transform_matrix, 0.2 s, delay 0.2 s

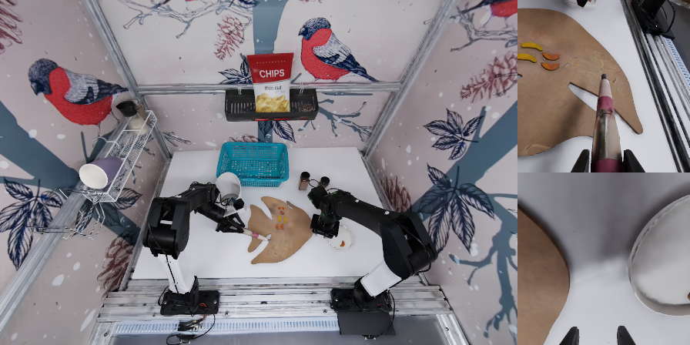R 232 -200 51, -5 -2 -100, -37 -93 4, 27. L 243 129 102, -29 -80 -52, -94 12 33, 24. Camera -118 60 891, 63 -1 -77, -1 -100 0
right matrix: 0.927 -0.371 -0.053 0.232 -0.373 -0.928 -0.023 -0.200 -0.041 0.041 -0.998 0.051; gripper: 0.027
left matrix: 0.201 -0.937 -0.286 0.243 -0.583 0.120 -0.803 0.129 0.787 0.329 -0.522 0.102; gripper: 0.024

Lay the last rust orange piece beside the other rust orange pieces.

right matrix: 0.794 -0.608 -0.016 0.208 -0.608 -0.794 -0.004 -0.292 -0.011 0.013 -1.000 0.046; gripper: 0.023
left matrix: 0.201 -0.937 -0.285 0.243 -0.583 0.120 -0.804 0.129 0.787 0.328 -0.522 0.102; gripper: 0.000
